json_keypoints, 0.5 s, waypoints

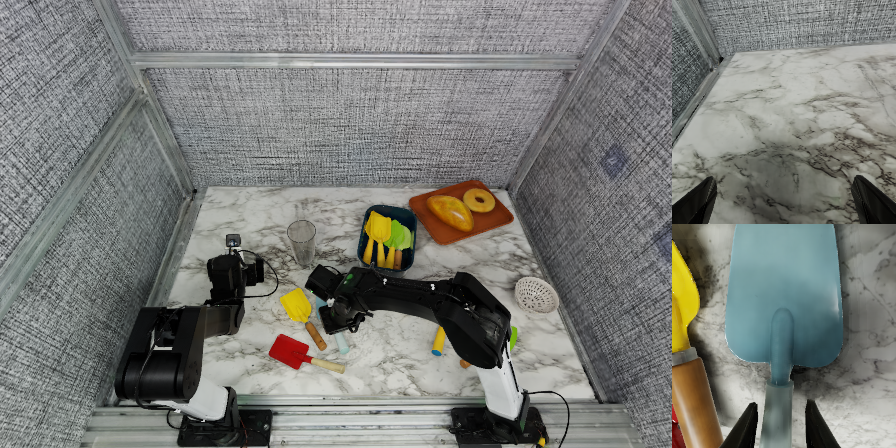R 230 55 25, 8 14 -99, 35 -93 -10, 32. L 394 325 95, 90 14 -42, 11 -99 -11, 91. Camera -124 66 883, 63 -1 -78, -1 -100 1
{"right": {"points": [220.3, 38.4, 143.8, 220.7, 79.3, 28.1, 238.6, 31.1, 22.6]}, "left": {"points": [286.6, 308.0, 145.1, 400.3, 270.1, 88.9, 388.5, 380.2, 101.3]}}

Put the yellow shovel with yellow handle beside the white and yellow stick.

{"right": {"points": [271.5, 7.5, 215.4, 280.0, 49.8, 100.6, 292.0, 0.3, 94.7]}, "left": {"points": [286.6, 308.1, 145.1, 400.3, 270.3, 89.0, 388.5, 380.4, 101.4]}}
